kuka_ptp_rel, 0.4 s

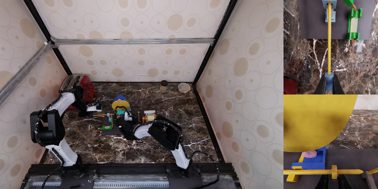R joints 59 118 61 16 49 33, 342 31 66, 89 4 -45, 5 -100 0, 15. L joints 4 103 77 -65 14 90, 327 290 108, 2 -25 -97, -100 -8 0, 12. Camera -127 -56 885, 64 -1 -77, -1 -100 0

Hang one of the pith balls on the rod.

R: PTP_REL {A1 0.08, A2 0.03, A3 0.20, A4 -0.26, A5 0.06, A6 0.20}
R: GRIP(0.0)
L: GRIP(0.0)
